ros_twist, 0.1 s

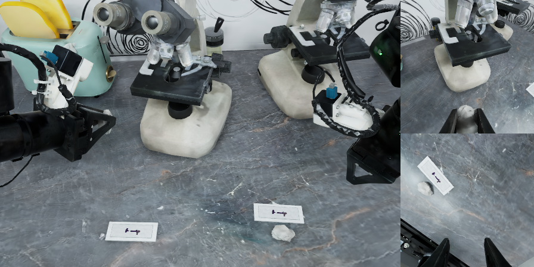R 217 -254 143, 11 12 -99, 71 -70 -1, 46. L 307 157 183, 66 -58 -48, -62 -78 10, 22. Camera -59 3 553, 66 -1 -75, -4 -100 -2

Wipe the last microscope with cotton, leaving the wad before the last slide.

right_twist: {linear: {x: 0.000, y: 0.000, z: 0.000}, angular: {x: 0.00, y: 0.00, z: 0.00}}
right_gripper: {position: 0.045}
left_twist: {linear: {x: -0.072, y: -0.026, z: -0.046}, angular: {x: 0.13, y: 0.04, z: -0.18}}
left_gripper: {position: 0.015}
